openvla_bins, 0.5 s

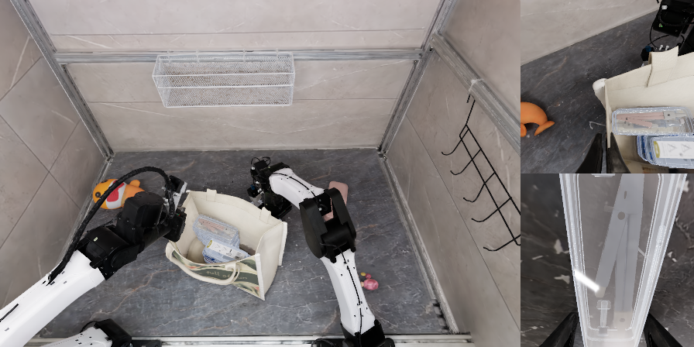R 44 163 1001, 2 65 76, 74 -52 42, 62. L -212 99 771, 24 -19 95, 91 38 -15, 3. Camera 886, -1 -65 -76

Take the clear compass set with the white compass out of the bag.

127 77 67 149 119 135 171 128 128 128 128 128 128 0
